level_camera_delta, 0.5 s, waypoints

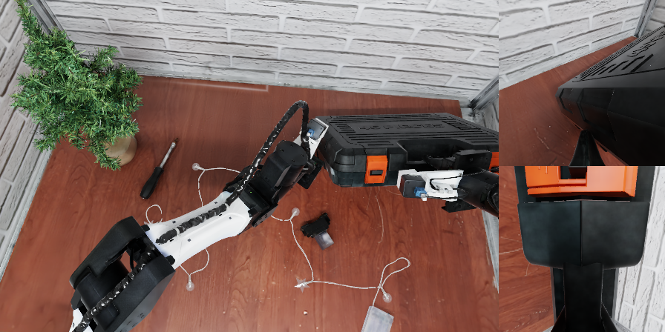R 340 549 250, -23 70 68, -2 -70 71, 22. L 143 644 338, 58 40 71, 77 0 -64, 0. Camera 757, 0 91 41, 100 0 0

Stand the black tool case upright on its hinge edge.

R499491513515499502515 L500498506
